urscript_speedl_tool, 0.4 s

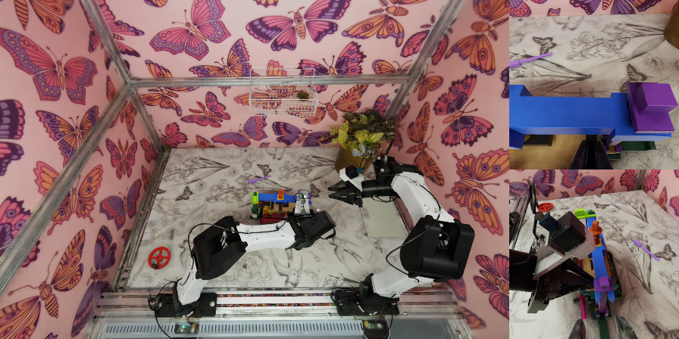R 261 651 423, -90 41 16, 17 0 99, 23. L 157 760 422, 6 51 85, 100 0 -7, 9. Camera 885, -1 78 63, 100 2 0

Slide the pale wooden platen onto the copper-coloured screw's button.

speedl(in_tool([0.000, 0.000, 0.000, 0.00, 0.00, 0.00]), a=5) # right
rq_move(194) # right
speedl(in_tool([0.000, -0.021, 0.000, 0.00, 0.00, 0.01]), a=5) # left
rq_move(255) # left
